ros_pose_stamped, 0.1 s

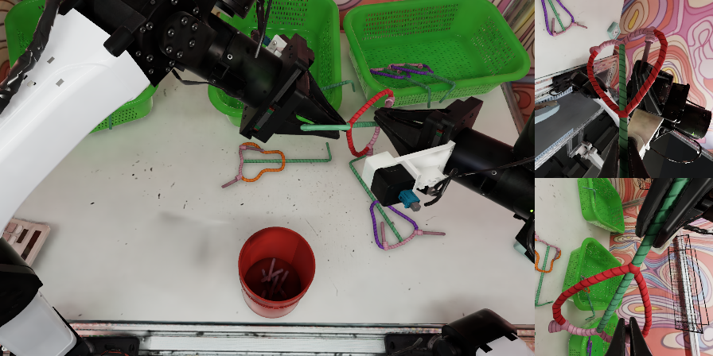R 260 -147 314, 70 66 -27, 34 3 94, 4. L 225 -71 345, -24 -84 -48, 27 -53 80, 7. Camera -16 15 690, 45 -3 -89, -1 -100 3
right_pose: {position: {x: 0.2595, y: -0.1468, z: 0.3137}, orientation: {x: 0.393, y: 0.694, z: 0.577, w: 0.177}}
right_gripper: {position: 0.0044}
left_pose: {position: {x: 0.2253, y: -0.0711, z: 0.3450}, orientation: {x: 0.858, y: 0.060, z: -0.174, w: 0.479}}
left_gripper: {position: 0.0066}

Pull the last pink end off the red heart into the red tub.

right_pose: {position: {x: 0.2383, y: -0.1325, z: 0.3343}, orientation: {x: 0.349, y: 0.698, z: 0.606, w: 0.154}}
right_gripper: {position: 0.0020}
left_pose: {position: {x: 0.2392, y: -0.0732, z: 0.3403}, orientation: {x: 0.862, y: 0.068, z: -0.150, w: 0.479}}
left_gripper: {position: 0.0039}
